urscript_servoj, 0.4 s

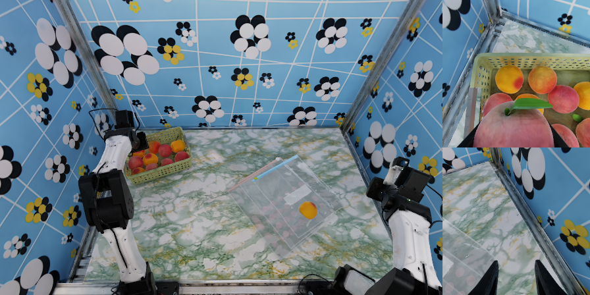R joints -33 62 47 -26 -4 -4, 287 -473 189, 66 -35 -66, -46 -89 0, 39. L joints 11 115 99 -37 -5 -9, 515 420 149, 55 20 -81, 36 -93 1, 60. Camera -108 61 884, 64 0 -77, -1 -100 -1
servoj([-0.5728, 1.0847, 0.8197, -0.4527, -0.0757, -0.0642]) # right
rq_move(147) # right
servoj([0.1890, 2.0155, 1.7245, -0.6516, -0.0853, -0.1573]) # left
rq_move(89) # left

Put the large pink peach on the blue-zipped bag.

rq_move(149) # right
servoj([0.1905, 1.9968, 1.7308, -0.6480, -0.0805, -0.1583]) # left
rq_move(103) # left
